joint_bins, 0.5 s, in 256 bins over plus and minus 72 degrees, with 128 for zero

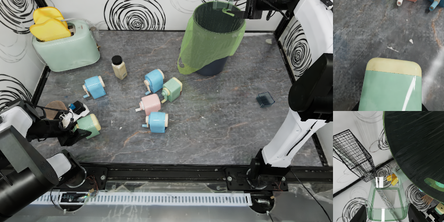R joints -4 106 108 -41 -51 85, 483 -207 331, 55 74 -39, -57 -1 -82, 54. L joints 39 63 27 -56 41 94, 166 298 54, 38 -53 -76, -82 -57 -1, 56. Camera -129 -1 703, 49 0 -87, 1 -100 0

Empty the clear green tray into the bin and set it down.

128 128 128 128 128 41 139 128 128 128 128 128 128 112
